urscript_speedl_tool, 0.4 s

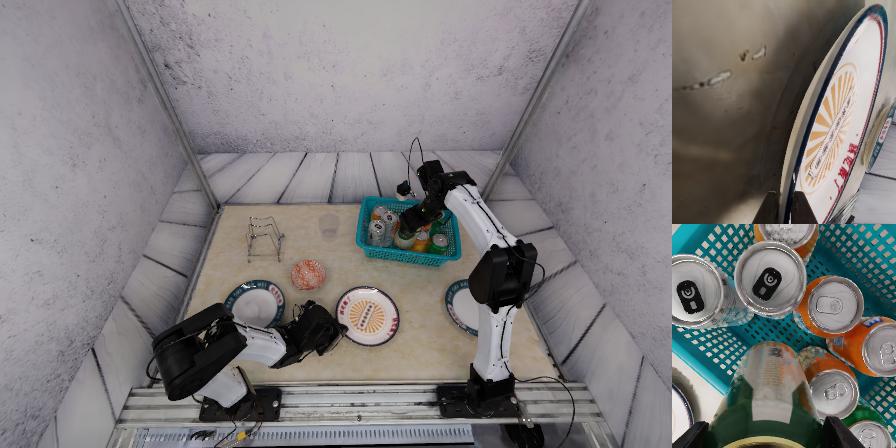R 235 679 599, -21 94 27, 85 4 53, 66. L 15 847 327, 64 65 40, 54 -76 36, 6. Camera 875, -1 75 67, 100 1 0

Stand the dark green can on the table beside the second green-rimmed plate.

speedl(in_tool([0.007, 0.002, -0.010, 0.00, 0.04, 0.01]), a=5) # right
rq_move(103) # right
speedl(in_tool([0.003, -0.036, 0.028, -0.01, 0.01, 0.02]), a=5) # left
rq_move(255) # left
